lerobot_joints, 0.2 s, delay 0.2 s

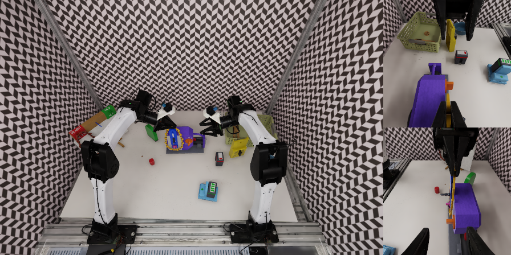R joints 8 115 105 -62 -65 -71, 403 -94 238, 0 92 -40, 100 0 0, 48. L joints -15 122 119 -63 56 59, 421 46 236, -1 -86 -51, -100 -2 5, 4. Camera -111 -40 878, 63 0 -78, -1 -100 0
{"right_j1.pos": 8.0, "right_j2.pos": 114.5, "right_j3.pos": 105.2, "right_j4.pos": -62.2, "right_j5.pos": -65.3, "right_j6.pos": -71.0, "right_grip.pos": 51, "left_j1.pos": -15.2, "left_j2.pos": 121.7, "left_j3.pos": 118.9, "left_j4.pos": -63.3, "left_j5.pos": 56.4, "left_j6.pos": 59.2, "left_grip.pos": 5}

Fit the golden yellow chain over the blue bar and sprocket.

{"right_j1.pos": 8.0, "right_j2.pos": 114.5, "right_j3.pos": 105.2, "right_j4.pos": -62.2, "right_j5.pos": -65.3, "right_j6.pos": -71.0, "right_grip.pos": 51, "left_j1.pos": -15.2, "left_j2.pos": 121.7, "left_j3.pos": 119.4, "left_j4.pos": -64.5, "left_j5.pos": 56.4, "left_j6.pos": 59.0, "left_grip.pos": 0}
